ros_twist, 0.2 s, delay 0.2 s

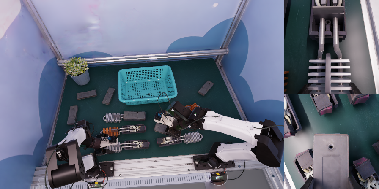R 155 -82 103, 17 41 -90, 91 -42 -2, 45. L 110 218 22, 0 -67 -75, -100 2 -2, 52. Camera -193 48 936, 57 -1 -82, -7 -100 -3

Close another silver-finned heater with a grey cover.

right_twist: {linear: {x: -0.050, y: 0.147, z: 0.002}, angular: {x: -0.03, y: 0.05, z: 0.45}}
right_gripper: {position: 0.030}
left_twist: {linear: {x: 0.000, y: 0.000, z: 0.000}, angular: {x: 0.00, y: 0.00, z: 0.00}}
left_gripper: {position: 0.036}
